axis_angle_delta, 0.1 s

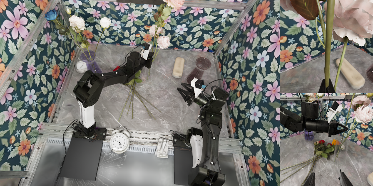R 219 -199 278, 61 78 -11, 79 -61 0, 35. L 468 -37 239, 81 -58 -13, -58 -81 5, 3. Camera -183 -6 946, 46 3 -89, 8 -100 1

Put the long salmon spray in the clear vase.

right gripper: 3.4
left position: -0.2 0.1 -2.7; rotation: -0.95 -0.03 -0.32 1.6; gripper: 0.0
